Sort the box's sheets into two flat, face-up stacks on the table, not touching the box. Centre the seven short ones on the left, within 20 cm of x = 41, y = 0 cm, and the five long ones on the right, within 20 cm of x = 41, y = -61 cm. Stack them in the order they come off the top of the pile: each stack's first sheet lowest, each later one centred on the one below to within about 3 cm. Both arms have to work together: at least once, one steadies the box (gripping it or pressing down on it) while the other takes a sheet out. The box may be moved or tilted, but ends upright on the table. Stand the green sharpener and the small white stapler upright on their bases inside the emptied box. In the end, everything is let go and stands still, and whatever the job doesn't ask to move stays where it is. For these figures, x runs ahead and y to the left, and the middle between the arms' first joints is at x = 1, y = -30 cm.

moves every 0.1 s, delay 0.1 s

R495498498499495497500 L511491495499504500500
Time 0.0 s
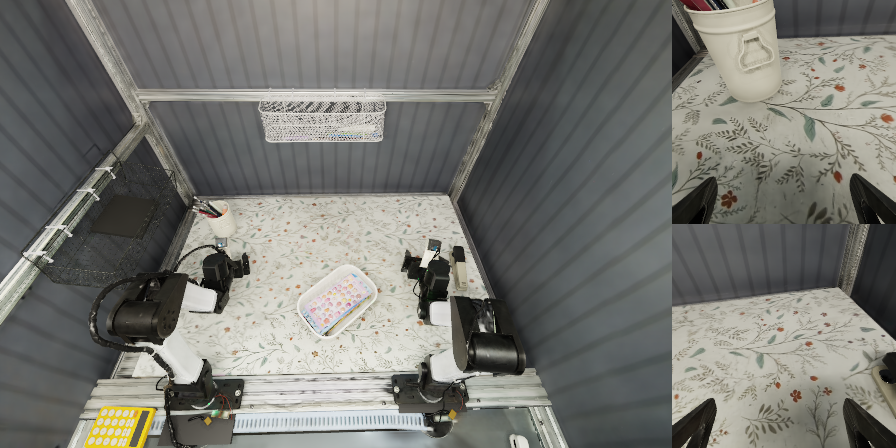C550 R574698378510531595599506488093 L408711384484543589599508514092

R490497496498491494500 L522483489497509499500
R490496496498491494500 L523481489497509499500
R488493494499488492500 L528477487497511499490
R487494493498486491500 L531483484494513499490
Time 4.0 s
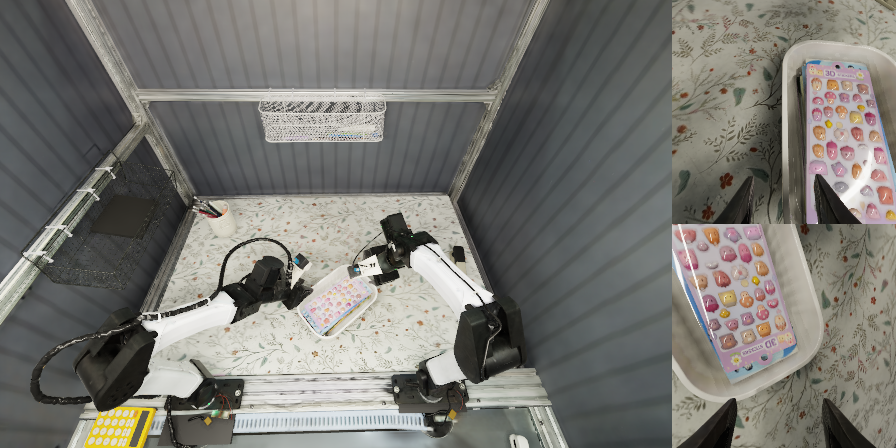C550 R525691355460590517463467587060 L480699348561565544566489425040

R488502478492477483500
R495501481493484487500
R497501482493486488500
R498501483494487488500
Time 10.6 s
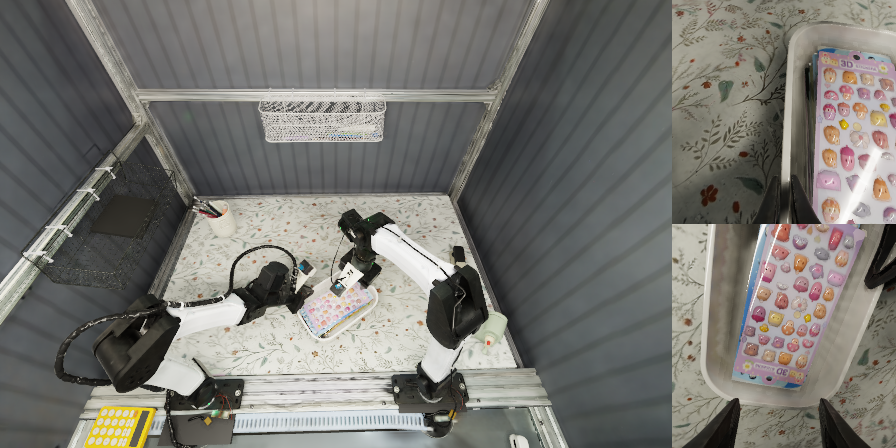C550 R516691347485599495425492565058 L482708348563565543564489424007

hold
L498501499500499500494
L497501498500498500494
L494500494500495500494
L492499491500493500494
L489499487500490500494
L489499485500489500494
R495502495 L487499484500487500494
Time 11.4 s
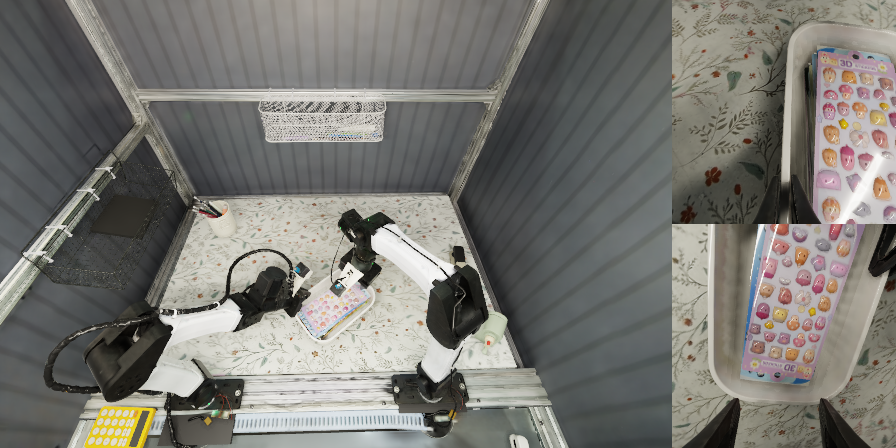C550 R516691347485599495425492565058 L479708345559565548570490429007

R489504491 L487498484500485500494
R483506486 L486498485500485500494
R481508482 L487499487500485500494
R487508486 L490499493500488499494
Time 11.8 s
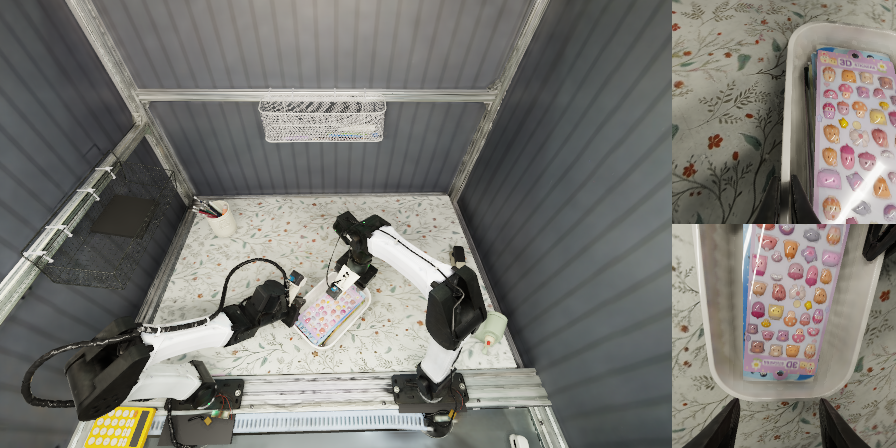C550 R512692344485599495423492563058 L476707339552566554578490438007

R489507488500503500500 L491499496500489499494
R491506490501504500500 L491498497501490500494
R491506489501503500500 L491498498501491500494
R492503491 L491498499501492500494
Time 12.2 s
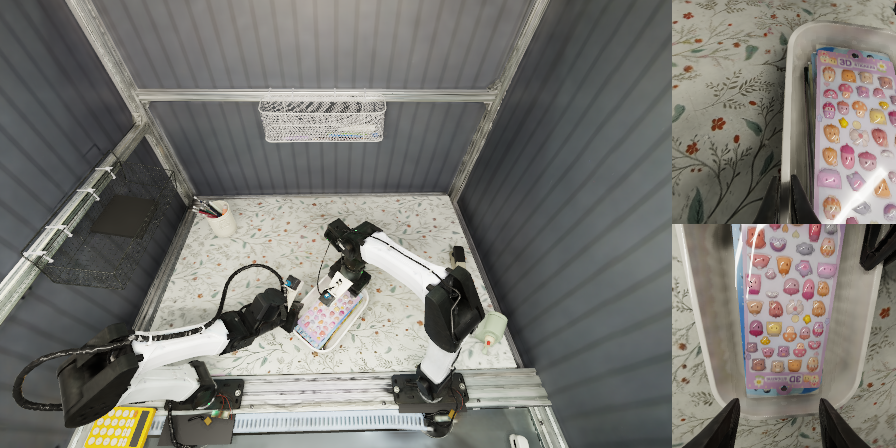C550 R508694341485599494424492564058 L475708336549566558582489443006

R494501493501503500500 L493498501501493500494
R495501494501503500500 L494498501501494500494
R495502493 L495498502501494500494
R495503492 L494498502501494500494
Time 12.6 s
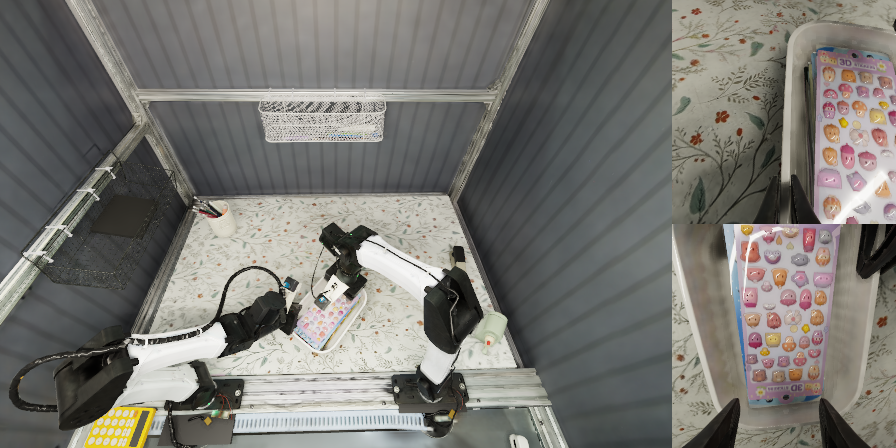C550 R505695339484599495424491565058 L474708335547566559583489445006

R496503492 L494498502502495500494
R498502494 L494498503502495500494
R500501496 L495498503502496500494
R502501497 L496498503502496501494
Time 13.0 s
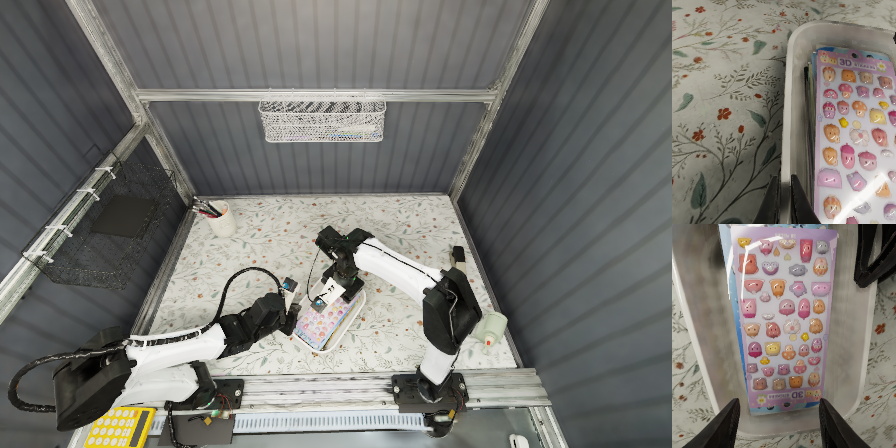C550 R504695338484599495424491565058 L474708335547566559584489447006

R502501498 L496498503502496501494
R502500498 L496498503502497501494
R501498500 L497498504501497501494
R501497500 L498498504
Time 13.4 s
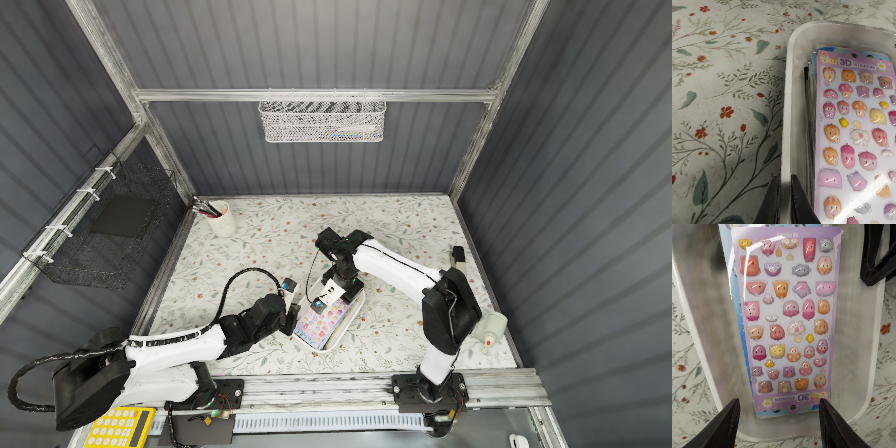C550 R504696337485599495425493566058 L473708335545566561585489449006

R501497500 L499498503
R501498500 L500498502
L500498502
L500497502
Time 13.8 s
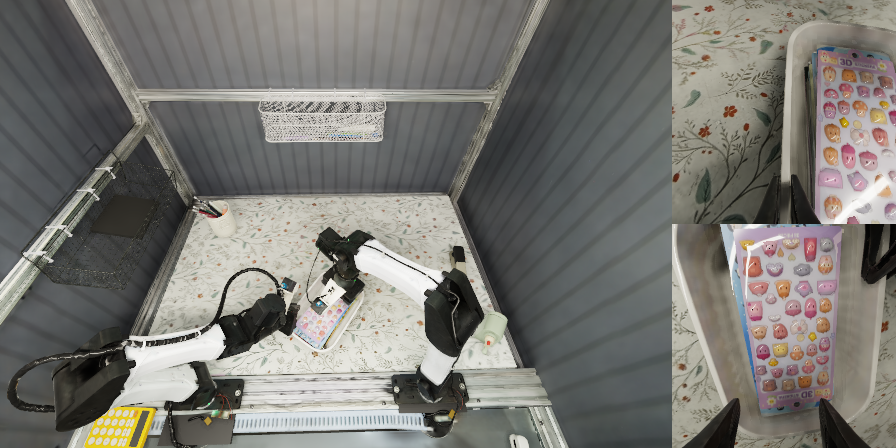C550 R504695337485599496425491566058 L473708335544566561586489450006

L500498502
L501498502
L501498501
L501498501
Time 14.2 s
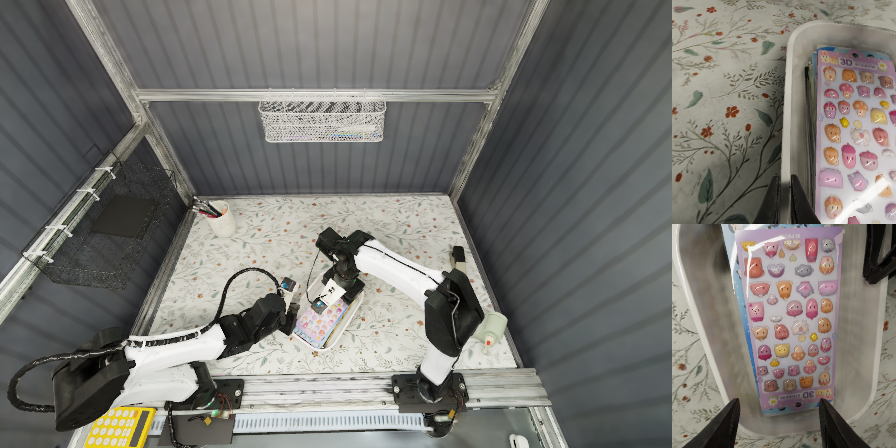C550 R504695337485599496425491566058 L472707336543566562586490450006

L502499500
L502499500
L502499499
hold
L502499500
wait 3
R502501492499497496478
R505501485498494491478
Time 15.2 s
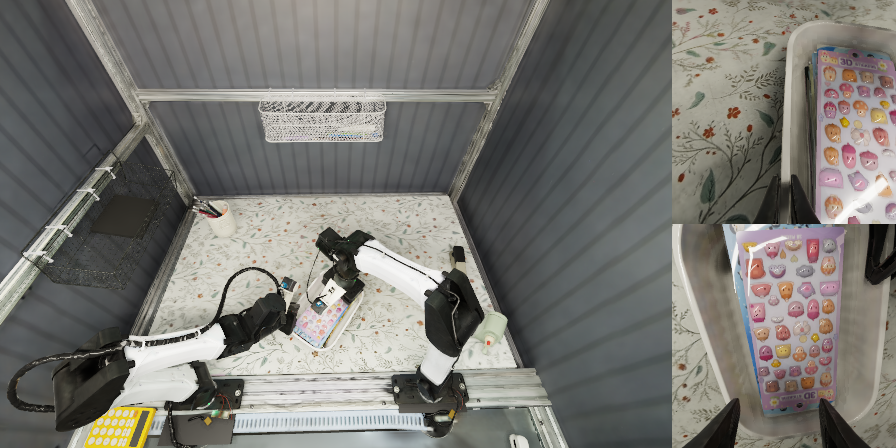C550 R504695337486599496425492565042 L472707336543566562586491450006

R508502476497492487466
R511503471496490483477
R512508474495491483479
R513513478495492482490
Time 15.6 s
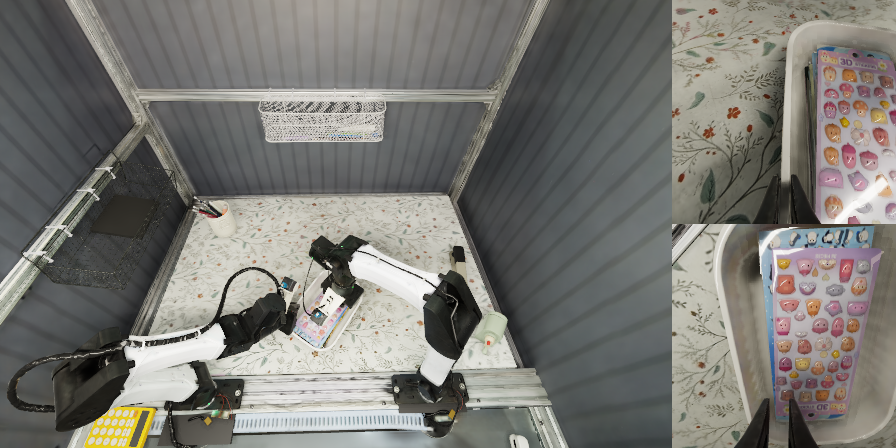C550 R506696328499600492418504557004 L472707336543566562586491450006

R512523486494495484492
R511531491494498486500
R510531495495499490500
R508529496497500493500
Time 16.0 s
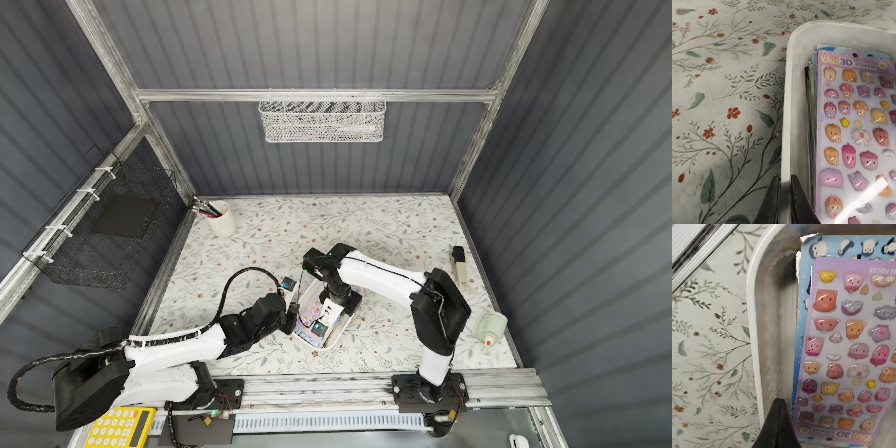C550 R509704325511599487418516554000 L472707336543566562586491450006

R503523499499500496500
R501522500
R500523501
R500524501
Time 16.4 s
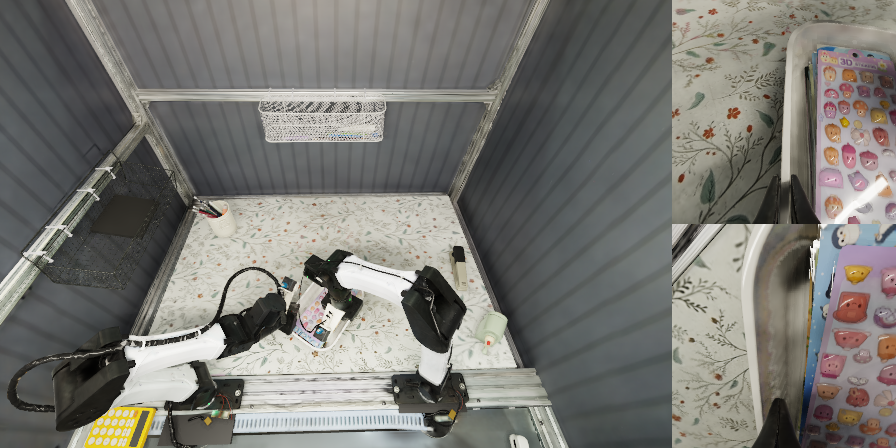C550 R509709325511599487418516554000 L472707336543566562586491450006

R499524501
R499523501
R499522501
R499521501
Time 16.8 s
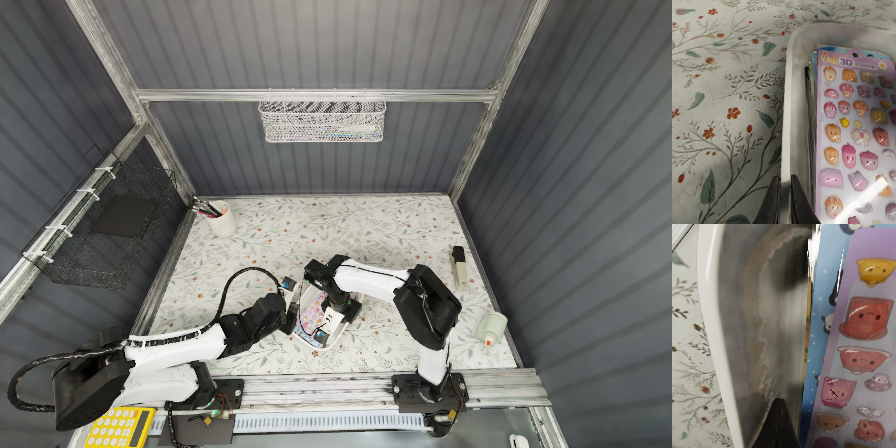C550 R509714325511599487418517554000 L472707336543566562586491450006

R499517501
R499514501
R498510501
R497508501
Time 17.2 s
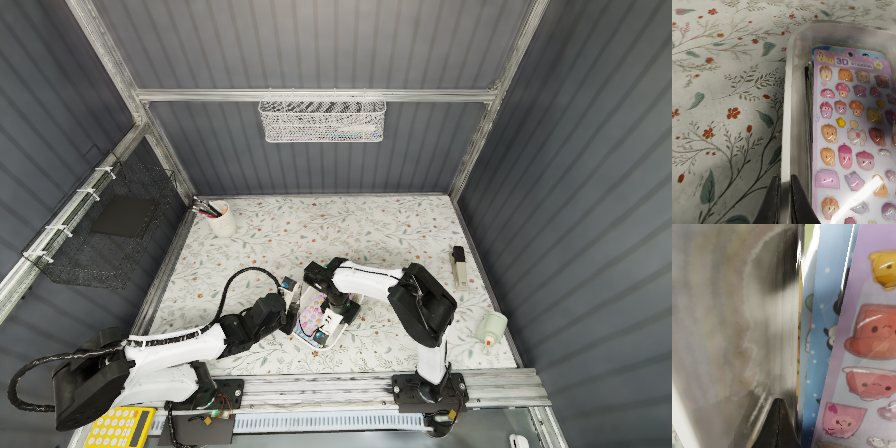C550 R508718326511599487418517554000 L472707336543566562586491450006

R495507503
R493505505
R490503506
R490502506
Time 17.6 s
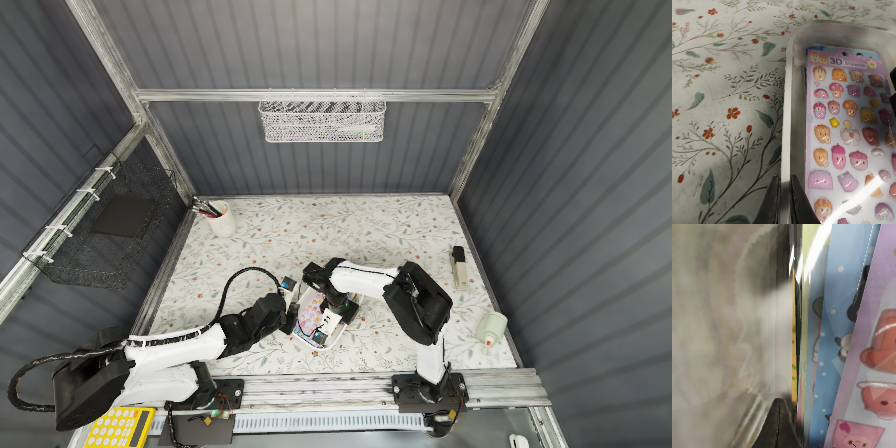C550 R507719327512598487418517554000 L472707336543566562586491450006

R492502504
R494502503
R493502503
R493502503
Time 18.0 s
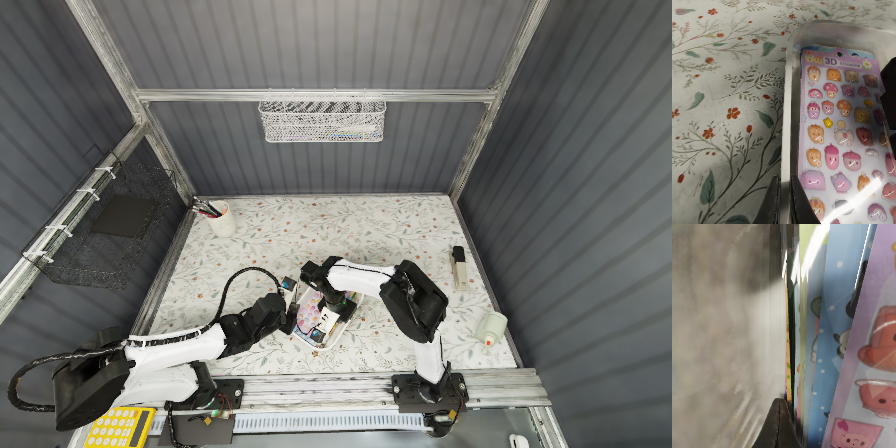C550 R506719327513598486418519554000 L472707336543566562586491450006

R494497503
R495491502
R497478501502500502500
R498467500503500505500
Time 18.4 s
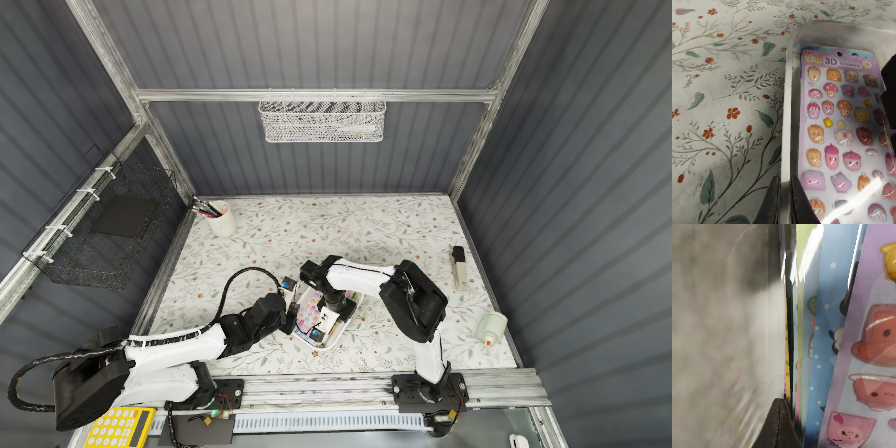C550 R506717328512598487418518554000 L472707336543566562586490450006

R497461504510500510522
R496460508516499513522
R496474508515501511528
R494490507513502508514
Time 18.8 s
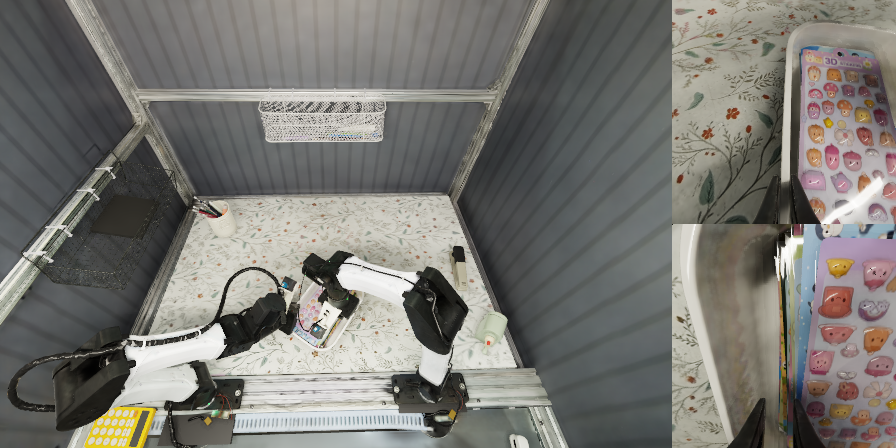C550 R505705329499600500417499555030 L472707336543566562586490450006

R492501507510503507521
R492503508510504507514
R492501508508504506508
R491499508506503505500
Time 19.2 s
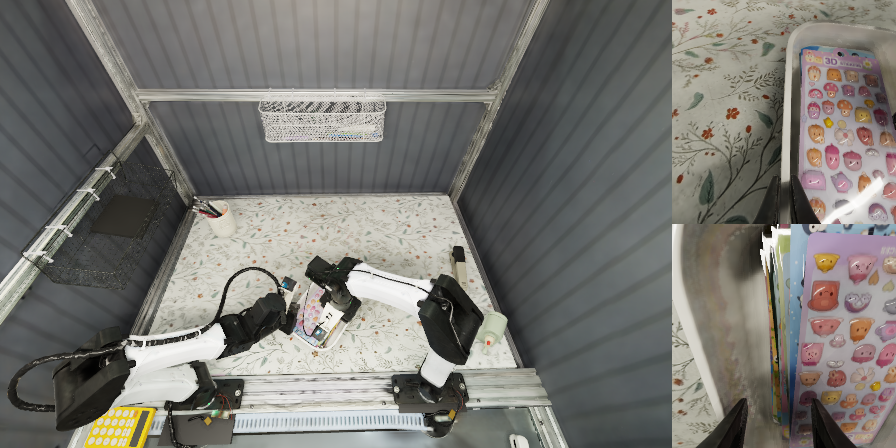C550 R504707330495600507418492556047 L473707336543566562586490450006

R491502506504502503500
R494505504
R495506503
R496506502
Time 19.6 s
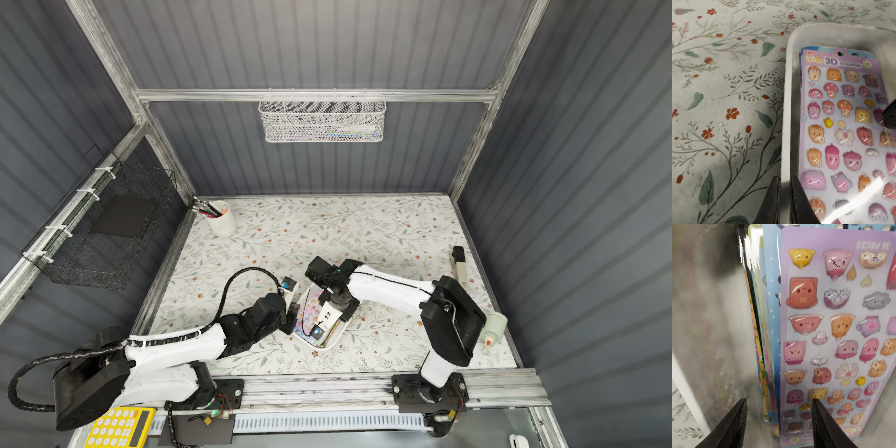C550 R502707332492599510419488557047 L473707336544566562586490450006

R497505502
R498506501
R499506500
R499505500
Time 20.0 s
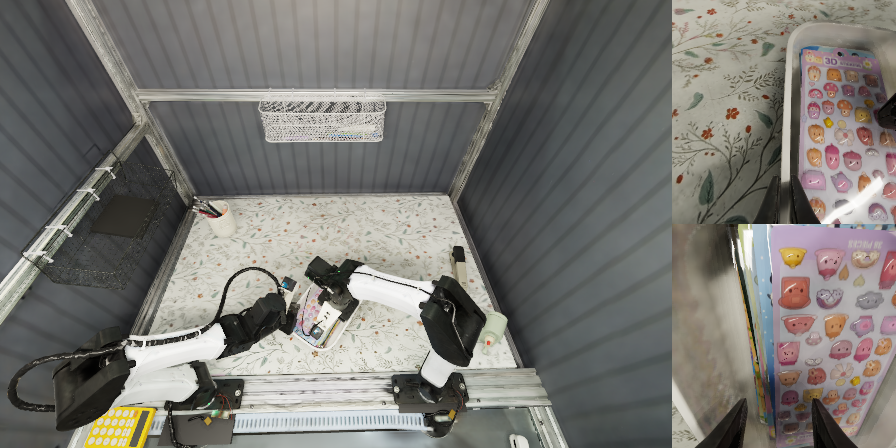C550 R502707332491599511419487557047 L473707336544566562586490450006

R500505500
R500505500
R500505500
R499504500
R500502500
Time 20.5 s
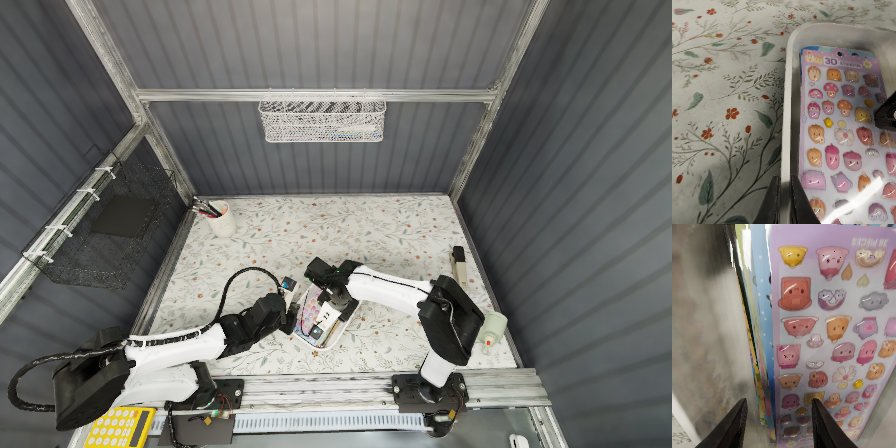C550 R502709332493599510419488557047 L473707336544566562586490450006

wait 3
R498500501500501500500
R497499502499503500500
R495499504499506501500
R494498506499508501500
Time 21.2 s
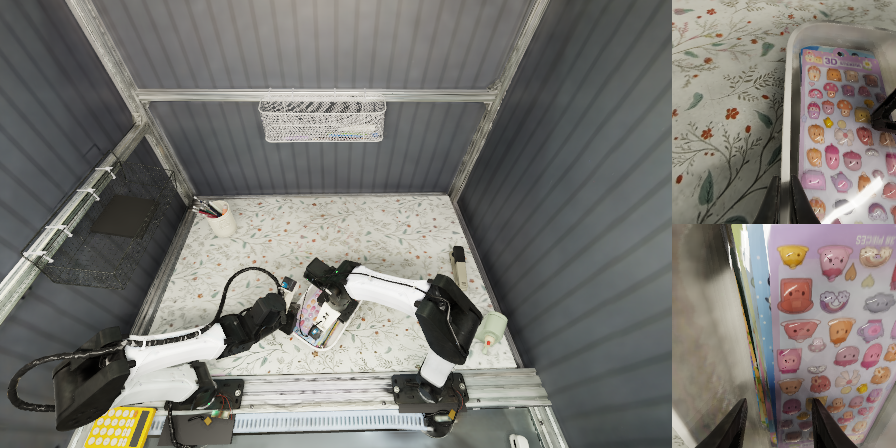C550 R502710332494599510421489560047 L473707336544566562586490450006

R491495509500510502500
R490495510500511502500
R490495510500509502500
R490495509500506502500
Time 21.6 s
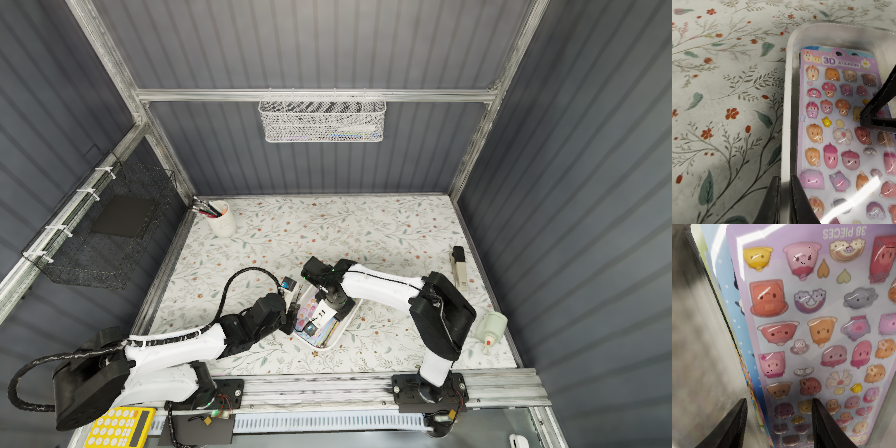C550 R500710334494599510426489566047 L473707336544566562586490450006

R491495508500503501500
R493495507
R491495508501501503500
R489495509503501505500
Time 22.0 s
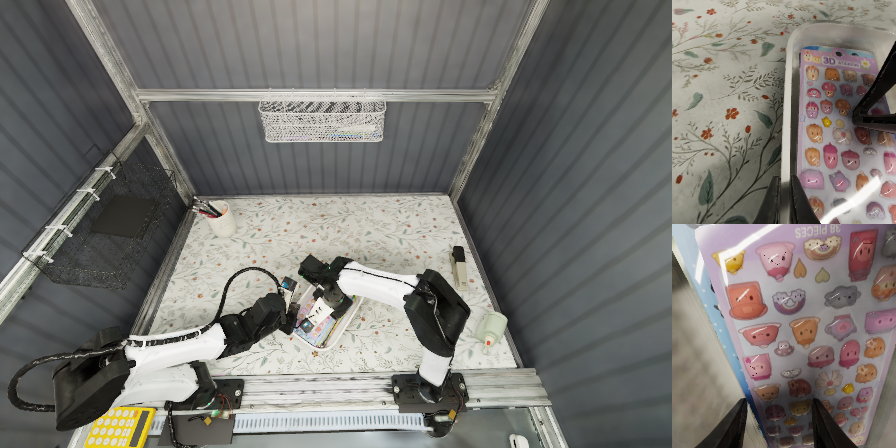C550 R499710334495599509427490568047 L473707336544566562586490450006

R486494511504501506500
R487494510503501506500
R487494510503501506500
R487494510503501506500
R487494510503501506500
R487494510503501506500
R487494510503501506500
R487495510503500506500
R488494510503500506500
R488495509503500505500
R489495507503500505500
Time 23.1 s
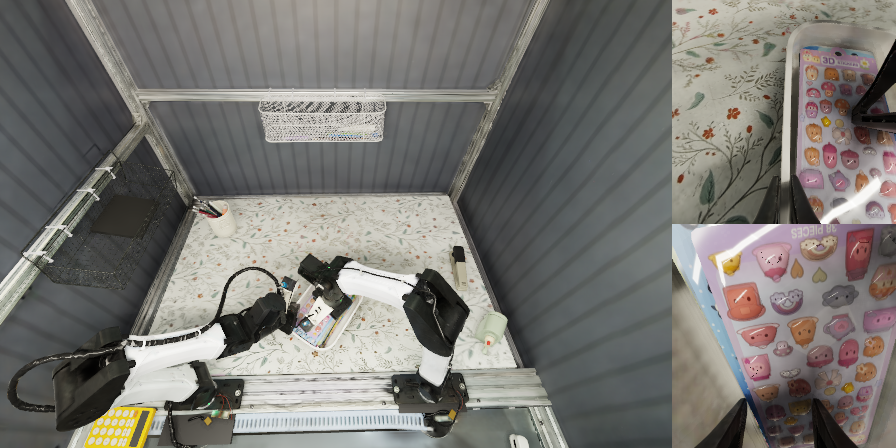C550 R498710336494599510428489568048 L472707336543565563587490451006

R490496505502500504500
R491496504502500504500 L502501498
R492496504502500504500 L502501498
R492496503502500504500 L502501498
R492497503502500504500 L502501498
R492497503502500504500 L502501498
R493497503502500504500 L502501498
R493497503502500503500 L502501498
R493497503502500503500 L502501498
R493497503502500503500 L502501498
R493497503502500503500 L502501498
R493497503502500503500 L502501498
R493497503502500503500 L502501498
R493497503502500503500 L501501498
R493497503502500503500 L501501498
R493494503501499506500 L501501498
R493491503500499508500 L501501498
R493489502496498511494 L501501498
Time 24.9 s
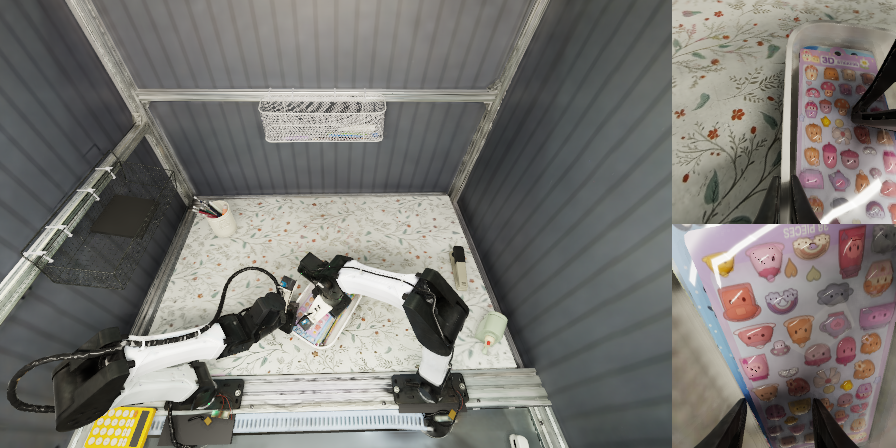C550 R498710336493599510428488569048 L472707337542565563587491451006

R492487502493497514494 L501501498
R491484501491495517492 L501501498
R490482502490494519495 L502501498
R489481501489492520493 L502501498
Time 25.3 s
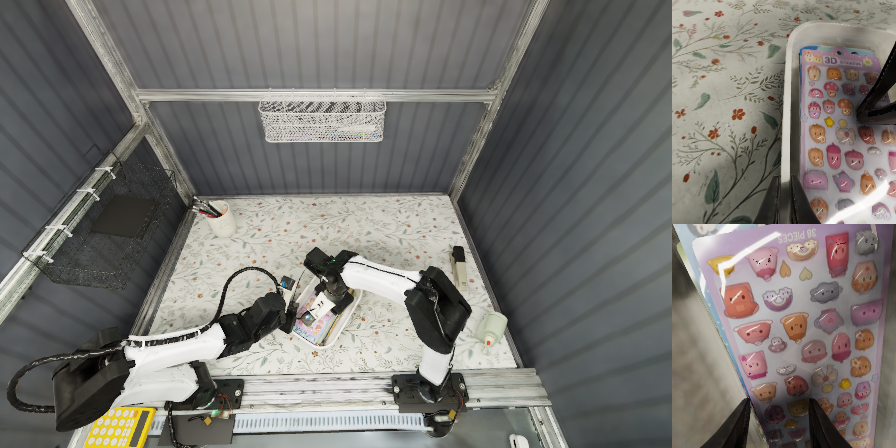C550 R498709336485599499429490570041 L472707337542565563587491452006

R488480502489491521495 L502501498
R486480502495489521495 L502501498
R485481502502488521500 L502501498
R485483501508487521500 L502501497
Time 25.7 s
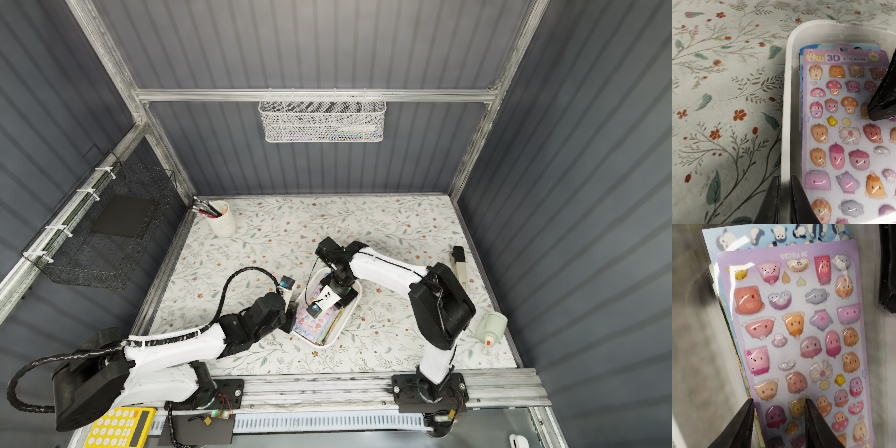C550 R498706336471595487427486567036 L471707337542565564587491452006

R486484502511487522500 L503501497
R485485503513488522495 L503501497
R485487504514489520495 L503501497
R484488505515490520495 L503501497
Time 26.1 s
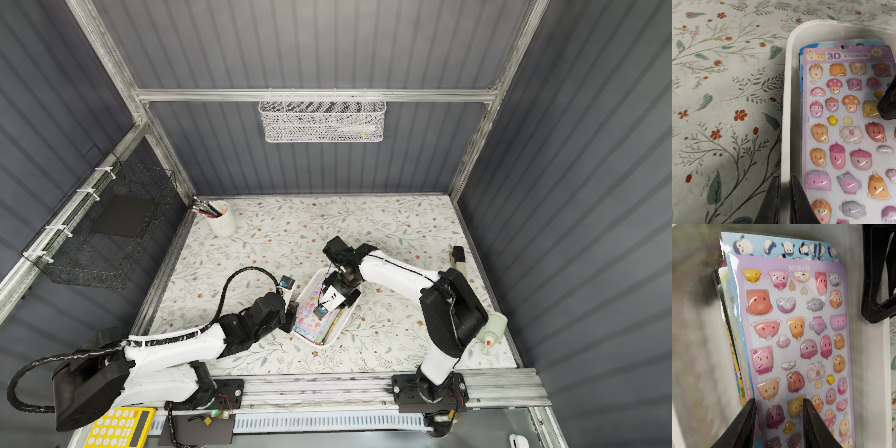C550 R498705336460591492425472560032 L471707337541565564587491452006

R482487506516490520500 L503501497
R479487513519492523495 L503501497
R475486519522495525500 L503501496
R470485524524497526494 L504501496500503499494
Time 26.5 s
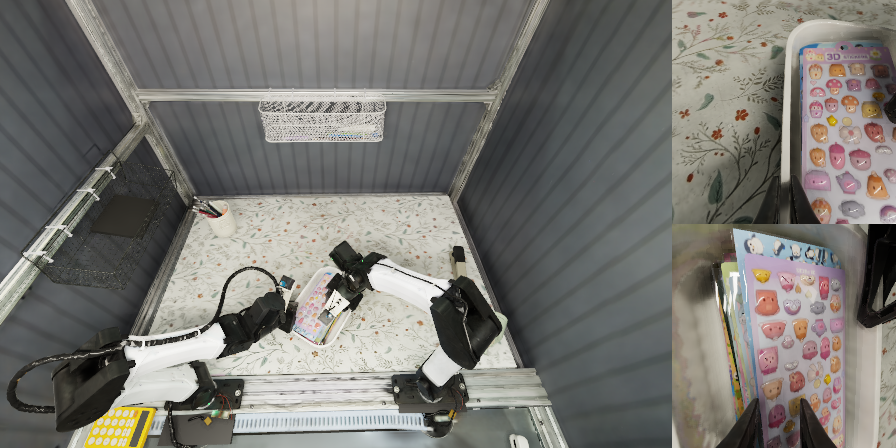C550 R498707336451587500427459554028 L470707337540565564588492453006

R465482529525498526495 L505500496500504499494
R467479527521498523481 L507500495500504499494
R471475524518498519483 L509499494500506499494
R473468521516497518482 L513498493500508498494
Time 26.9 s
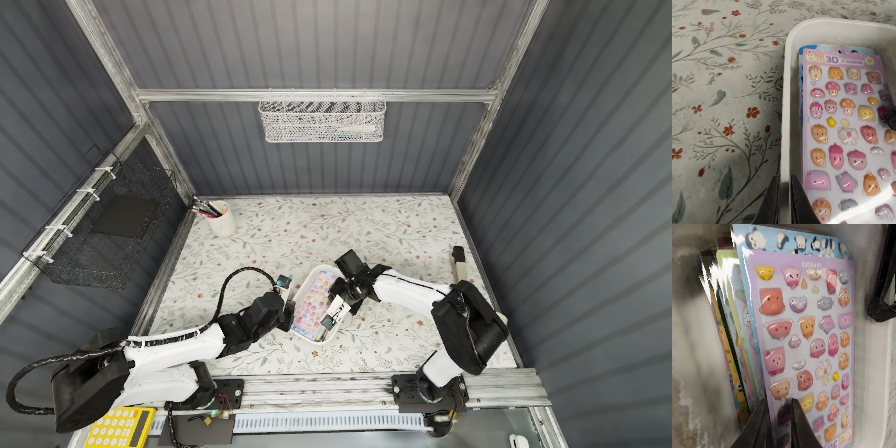C550 R497710337447584506429452551012 L468707339536565567590493458006

R474464519515497517487 L515498491499509498494
R480455515514497516488 L516498490499510498494
R485447511512498515489 L517499490499510498494
R494439506512498516491 L517498489499510497494
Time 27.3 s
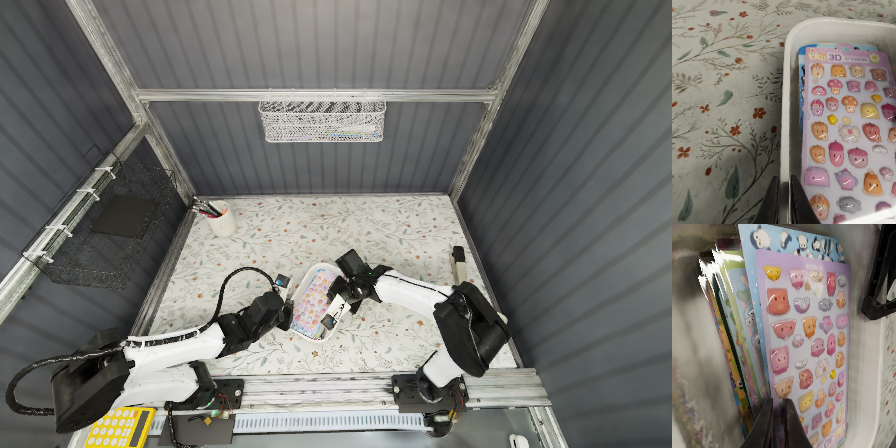C550 R497706338445583509430448549007 L467707339535565567591493459006

R503436502511498516493 L518499489499511497494
R512443497510498515495 L518499489499511497494
R521458488506498511500 L513501490497508498494
R521480489503499505500 L504504493496503499494
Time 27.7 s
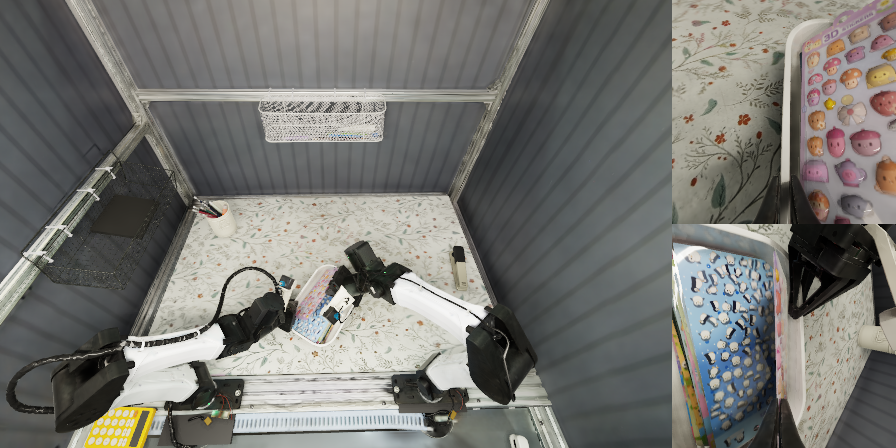C550 R498687338431570517440431541003 L473705337545562564585491449006

R516494492 L497507496496499501494
R509498495 L493508498496497503494
R508501497 L493507499497497502494
R508503497 L495502502499497501494
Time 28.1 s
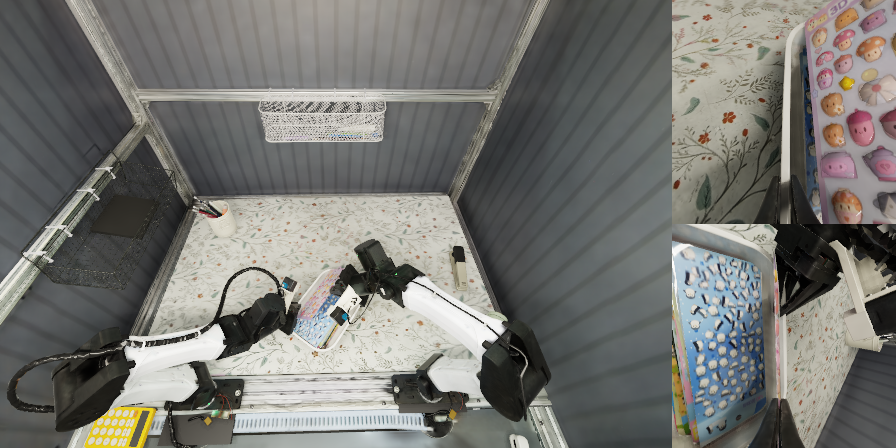C550 R499684338428567518442428538003 L474707335546565560584489447006

R509507495498501497498 L495500504501496501494
R507508495498501497498 L494500505501496501494
R506509495497500497498 L495499505501496501494
R505510495496500497498 L495499505502496501494
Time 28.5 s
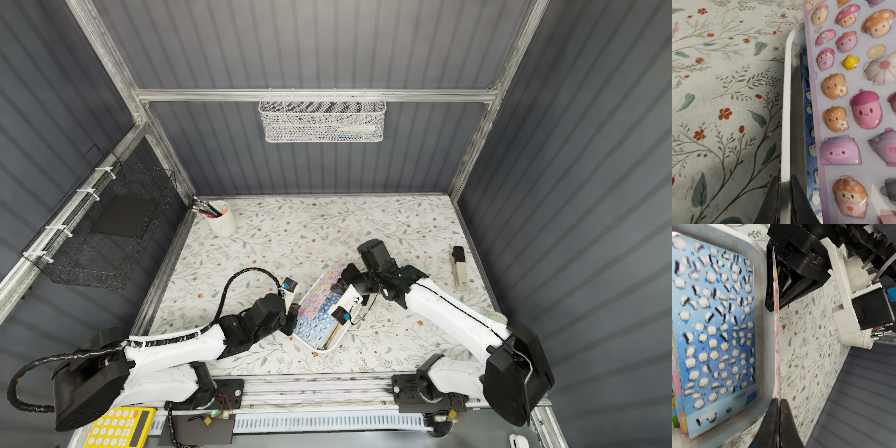C550 R499683338428566520443427537003 L473707335546565560584489447006

R505510495496500496498 L495499505502497501494
R504510494496500496498 L496498505502497501494
R504509494496500496498 L496498505502497501494
R504509494496500497498 L496499504502497501494
R504509494496500497498 L496499504502498501494
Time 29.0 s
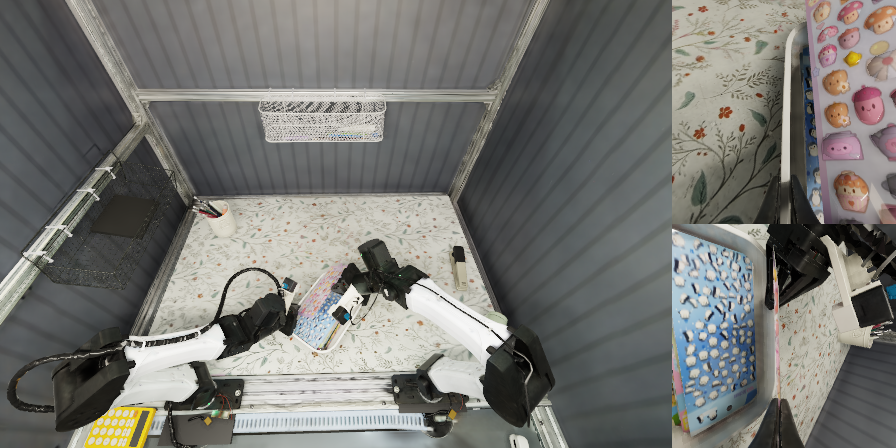C550 R500683338428567520443427537003 L473707335546566560584488448006

R503508495497500497498 L497498504502498501494
R503506496498500498498 L497499504502498501494
R502504498 L497499504
R501503500 L497499504
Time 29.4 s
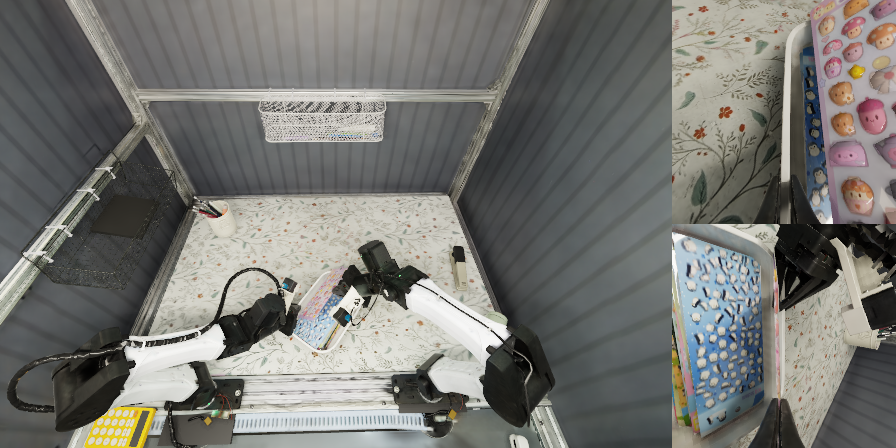C550 R501685337429568518441429539003 L473707335546566560585488448006

L497499504
L497499503
L498499503
L498499502
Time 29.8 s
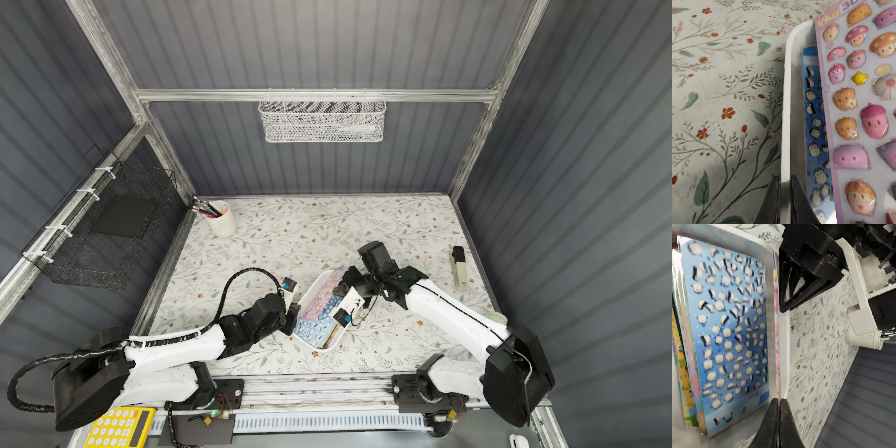C550 R501686337430569518441430539003 L473707335545565561585489449006

hold
hold
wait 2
R507499514501505501498
R514499528502511502498
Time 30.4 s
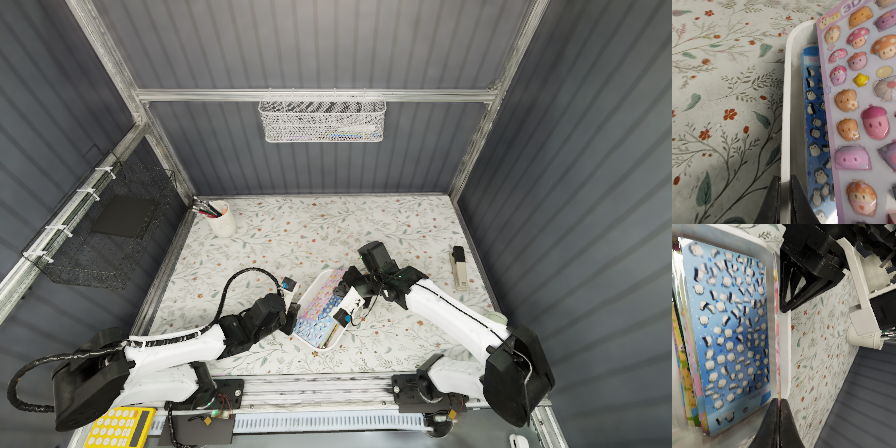C550 R501685337430569518441429539003 L473707335545565562585489449006

R514499529502511502498
R515500532503512503498
R515500535503514504498
R518499539503516505498
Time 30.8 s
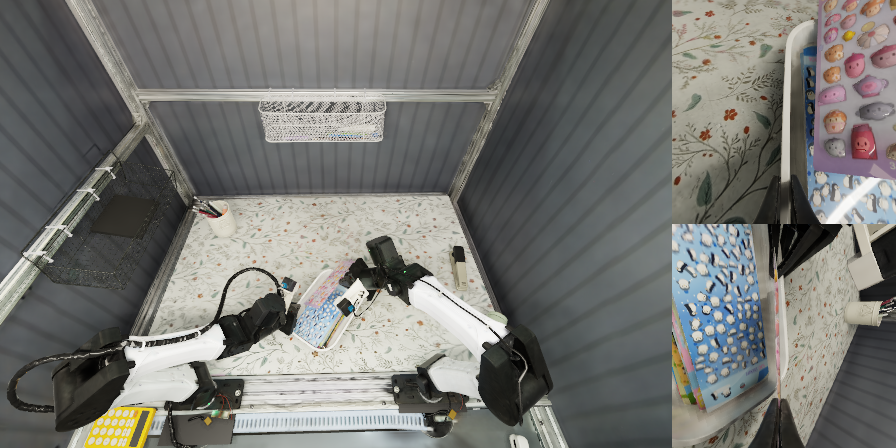C550 R508686349432566531449427545003 L473707336545565562585490449006

R513500545503516505498
R505500547504516506498
R500499537503512505498
R487499533504508505498
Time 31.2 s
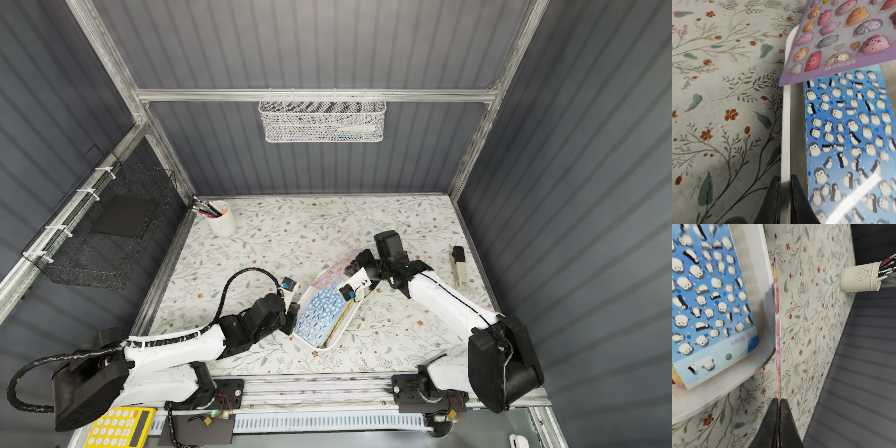C550 R510688359434564540457424549003 L473707336545565562585490449006

R475500530504505505498
R465499531505502506498
R457494531507500506498
R455490531508500507498
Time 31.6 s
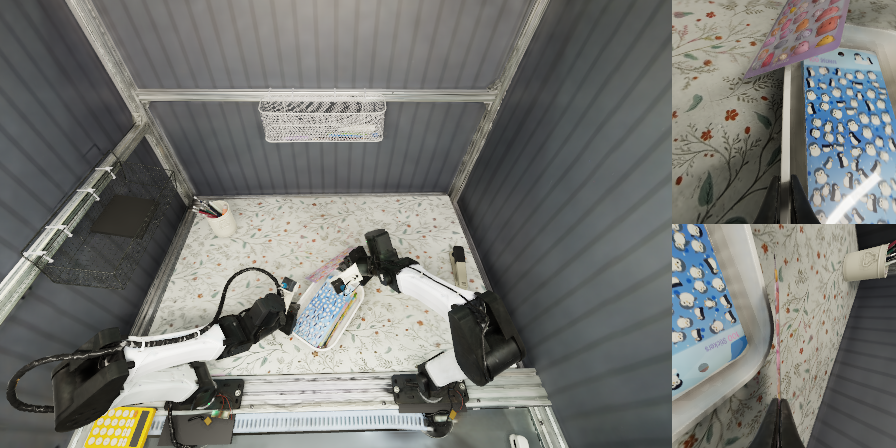C550 R501694366434563542458424549003 L473707336545565562585490449006

R454490531508500507498
R465489524507500507498
R465491524506500506498
R463492525506500506498
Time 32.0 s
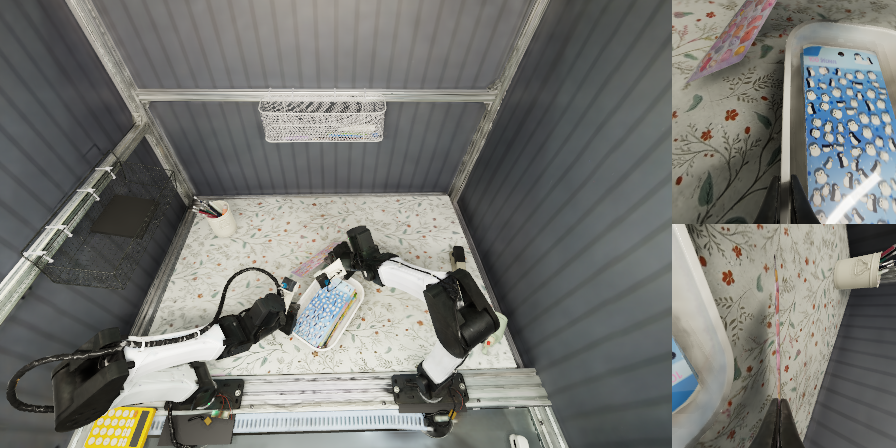C550 R491696372432559543459421546003 L473707336545565562585490449006

R454494527506499507498
R465493520505499506498
R466493519505499506498
R464492522505499506498
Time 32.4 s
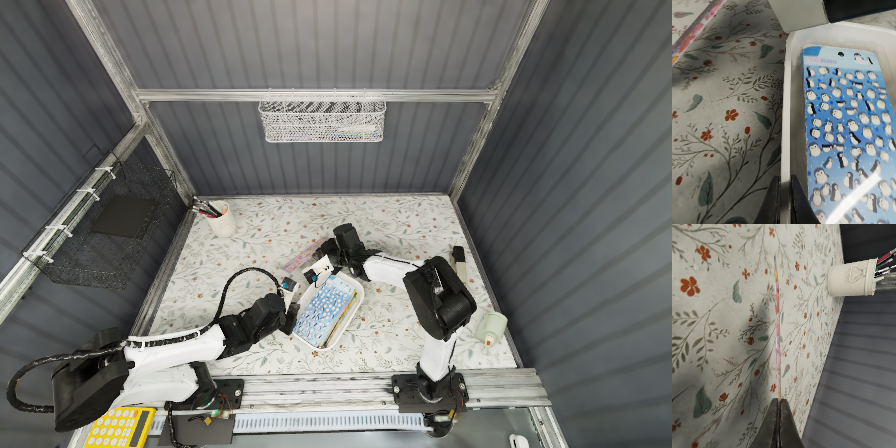C550 R481698378430557543460419542003 L473707336545565562585490449006

R455494526506499507498
R463496519505499506498
R464499518504499505498
R462499520504499505498
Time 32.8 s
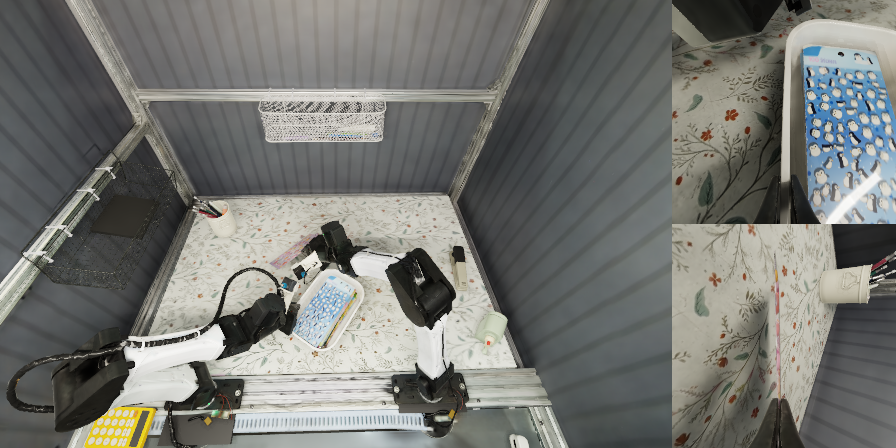C550 R472701382427554542461417539003 L473707336545565562585490449006

R457499524505499506498
R460509522504499506498
R465518520503500505498
R476512516502500504498
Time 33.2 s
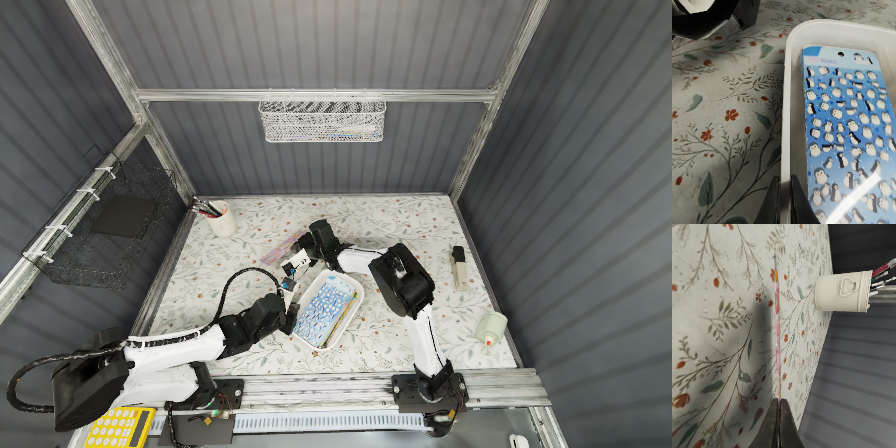C550 R462706389425551542462415536003 L473707336545565562585490449006

R480512514502501504498
R482513513502501503498
R485510510501501503514
R489505505500501501512
